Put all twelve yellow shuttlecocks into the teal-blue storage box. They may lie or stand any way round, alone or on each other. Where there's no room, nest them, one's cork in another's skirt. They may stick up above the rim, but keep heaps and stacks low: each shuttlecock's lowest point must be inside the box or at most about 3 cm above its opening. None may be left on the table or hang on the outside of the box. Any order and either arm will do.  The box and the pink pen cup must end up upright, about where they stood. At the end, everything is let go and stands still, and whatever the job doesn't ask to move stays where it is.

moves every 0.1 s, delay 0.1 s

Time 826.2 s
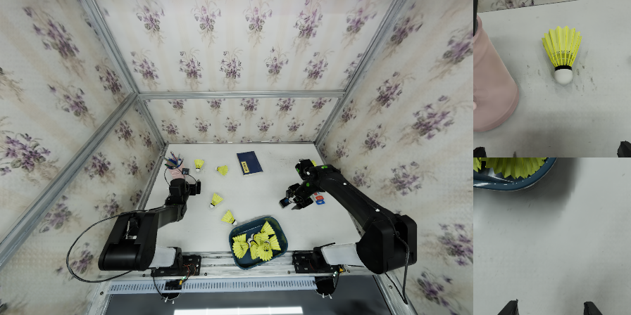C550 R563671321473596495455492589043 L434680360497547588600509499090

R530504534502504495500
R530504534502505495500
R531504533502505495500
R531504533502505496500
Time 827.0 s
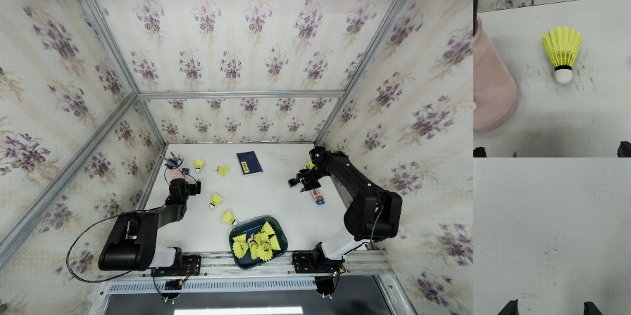C550 R581672345477597505471488595043 L434680360497547588600509499090

R531505532501506496500
R531505532501506496500
R531506532501507497500
R531507532501507497500
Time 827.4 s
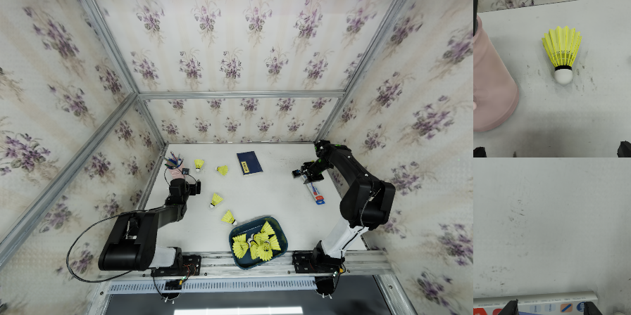C550 R590672357480597510479486597043 L434680360497547588600509499090

R531507532501508497500
R531507532500508497500
R530507531500509498500
R530507530499509498500
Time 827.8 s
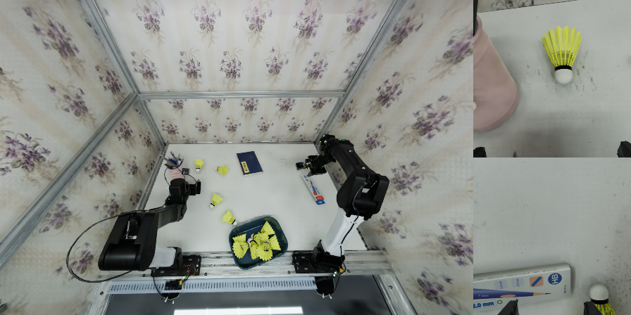C550 R599673369482597516486481597043 L434680360497547588600509499090

R529508526498509498500
R527509523498509499500
R521510514497507499500
R518510509496506499500
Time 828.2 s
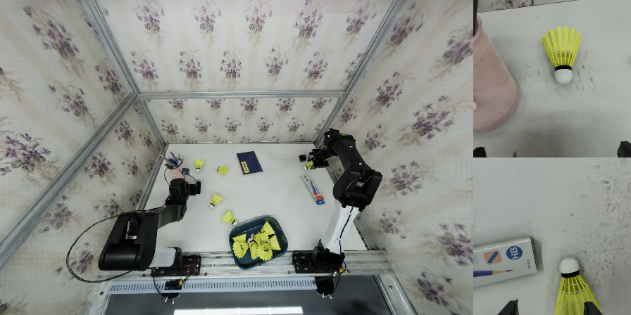C550 R607673381485596522494477597043 L434680360497547588600509499090

R515509507496505500500
R514509507496505500500
R513510505496504500500
R512511502496504500500
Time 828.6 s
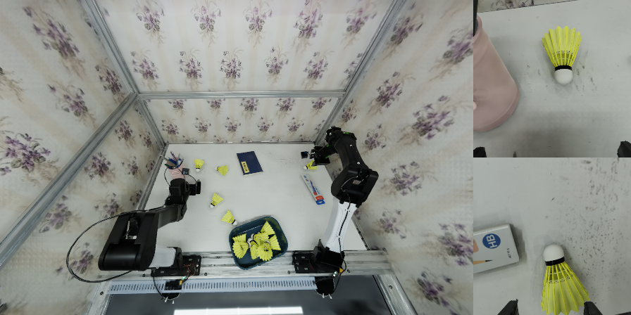C550 R611672386486596524498475597043 L434680360497547588600509499090

R510511501496503500500
R508510499495503500500
R508510500496503500500
R508511500496503500500
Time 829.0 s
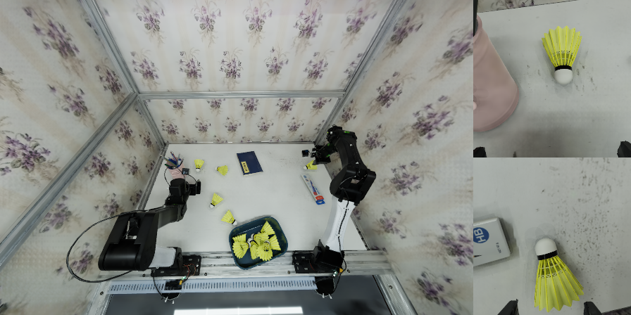C550 R613673388486596525500475597043 L434680360497547588600509499090

R509512500496503500500
R508512499496503499500
R507512497496502499500
R505511495495502499500
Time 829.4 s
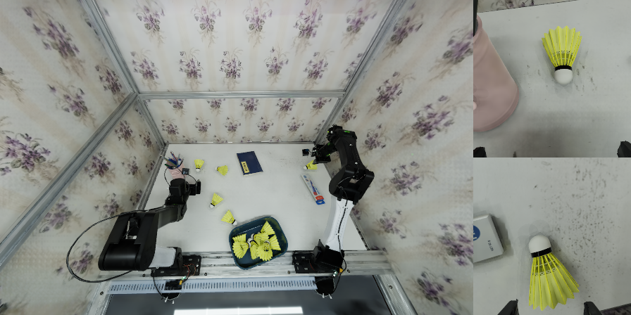C550 R614673390487596525502475597043 L434680360497547588600509499090

R505511495495501500500
R505511495496501500500
R505511495496501500500
R504510495496501499500
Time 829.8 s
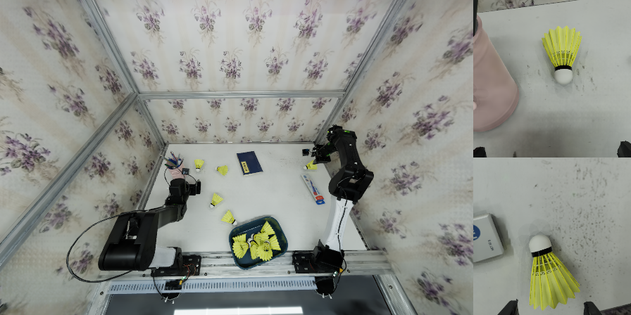C550 R615673390487596525502475597043 L434680360497547588600509499090

R502509496496501500500
R500507497
R500503499
R500497500
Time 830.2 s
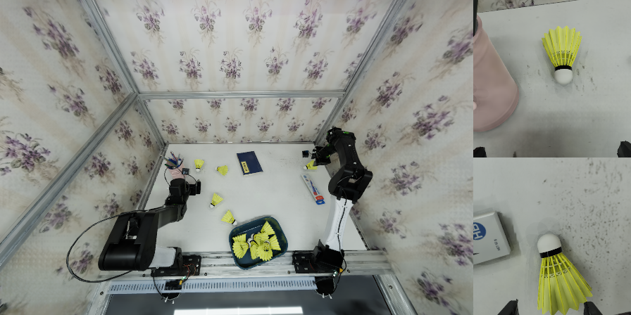C550 R615677388487597521503480598043 L434680360497547588600509499090

R500494502
R500495502
R500495502
R500497501
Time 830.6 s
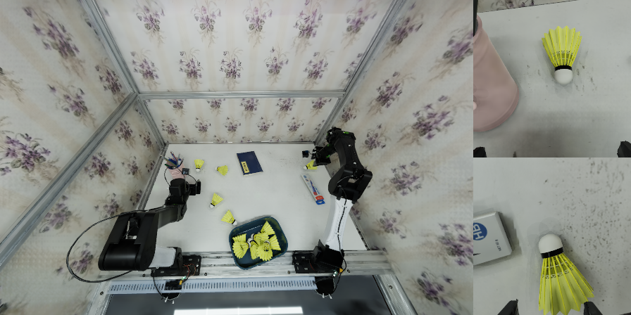C550 R615676388487597520503480598043 L434680360497547588600509499090

R500497501
R500497501
R500497501
R500497501
R500497501
R500497501
R500497501
R500497501
R500497501
R500497501
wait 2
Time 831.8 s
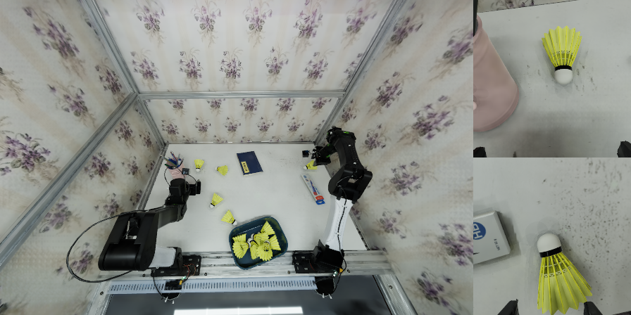C550 R615676388487597521503479598043 L434680360497547588600509499090

hold
R496510502501501495500
R493521504501503491500
R493530505500504488500
R493529511502504487500
R497520513503503489500
